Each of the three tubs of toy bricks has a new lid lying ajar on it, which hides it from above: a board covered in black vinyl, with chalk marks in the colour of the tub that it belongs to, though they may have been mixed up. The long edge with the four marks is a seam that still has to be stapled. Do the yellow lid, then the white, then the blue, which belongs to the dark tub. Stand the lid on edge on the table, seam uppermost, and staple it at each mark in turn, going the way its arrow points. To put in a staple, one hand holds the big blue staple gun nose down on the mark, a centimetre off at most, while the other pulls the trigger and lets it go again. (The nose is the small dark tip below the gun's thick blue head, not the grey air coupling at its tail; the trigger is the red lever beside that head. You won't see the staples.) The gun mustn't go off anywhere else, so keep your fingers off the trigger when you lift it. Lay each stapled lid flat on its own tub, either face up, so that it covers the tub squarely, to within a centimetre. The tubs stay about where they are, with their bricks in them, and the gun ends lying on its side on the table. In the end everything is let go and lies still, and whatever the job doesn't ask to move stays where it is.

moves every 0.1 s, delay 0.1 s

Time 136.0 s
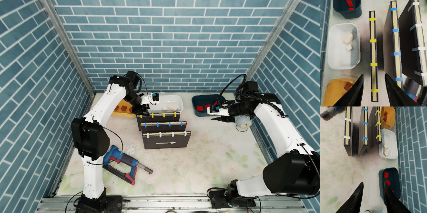C550 R561641357443575534498457590045 L481649371551586506504504400046

L510500503498500495500
L510500503499501495500
L510500503499501495500
L508501503499501496500
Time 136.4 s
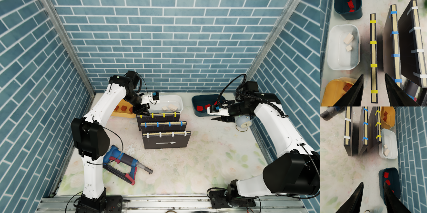C550 R561641357443575534498457590045 L482648371552585505505503400046

L506502502
L504501502
L502500501
hold
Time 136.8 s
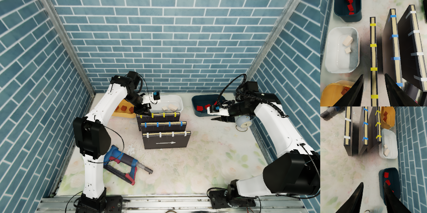C550 R561641357443575534498457590045 L484649371555584504504502400046

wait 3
L502504502
L506507504502500500500
L513516505
L518526505
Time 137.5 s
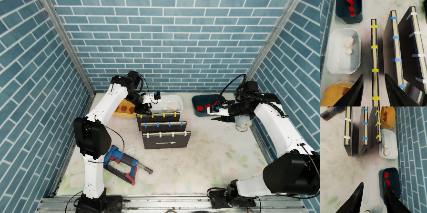C550 R561641357443575534498457590045 L485649372556583505504503400046

L519532503
L518533504
L515533505500499501500
L513531505
